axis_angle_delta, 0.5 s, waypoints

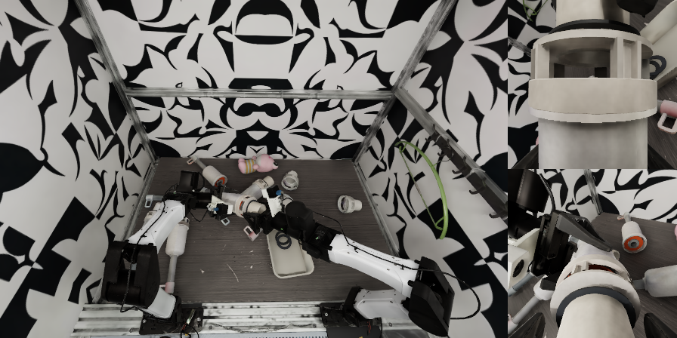R 283 27 247, 59 74 -32, 67 -67 -31, 80. L 337 100 209, 14 -92 -36, -70 16 -69, 71. Camera -91 66 900, 65 -5 -76, -3 -100 4

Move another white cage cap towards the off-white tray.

right position: -3.2 -7.2 2.0; rotation: -0.83 0.18 0.53 7.2; gripper: 8.0
left position: 0.4 1.0 -1.4; rotation: 0.76 0.63 0.18 3.4; gripper: 5.7
